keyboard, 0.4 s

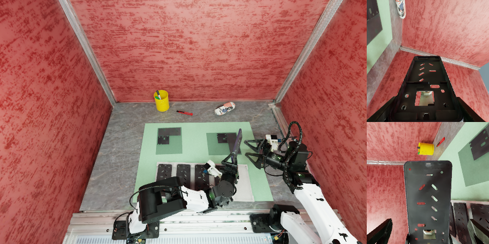R 278 679 365, -74 28 61, 28 96 -11, 94. L 212 693 323, 42 -3 91, -27 -96 9, 74. Camera 883, -1 79 61, 100 2 0

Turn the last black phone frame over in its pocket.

R> a14 f4 w6 q1 L> x7
